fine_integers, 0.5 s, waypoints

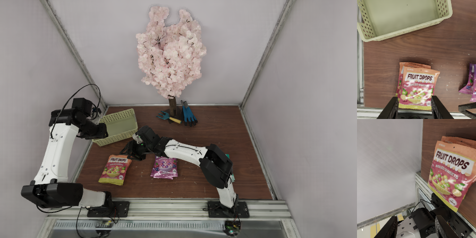R 208 212 197, -9 89 -44, 1 -45 -90, 50. L 280 329 267, 32 2 -95, 8 -100 0, 41. Camera -125 -71 871, 65 2 -76, 1 -100 -2
20803,21209,19717,-20316,-709,858,4962,28019,32927,26687,-30889,-1253,-5014,4129

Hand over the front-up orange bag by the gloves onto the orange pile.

20787,20337,21497,-20058,-860,834,5014,28025,32930,26680,-30876,-1225,-5009,4160
